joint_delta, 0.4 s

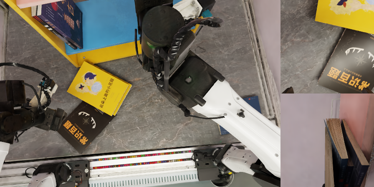R joints 44 96 95 1 45 87, 439 -54 442, 100 -3 -1, -1 -4 -100, 7. L joints 1 67 54 -65 5 22, 221 291 140, 20 -8 -98, -38 -92 0, 80. Camera 142 -7 756, 18 -1 -98, -9 -100 0

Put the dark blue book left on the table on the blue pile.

R500501499521504500493 L500500500500500500499
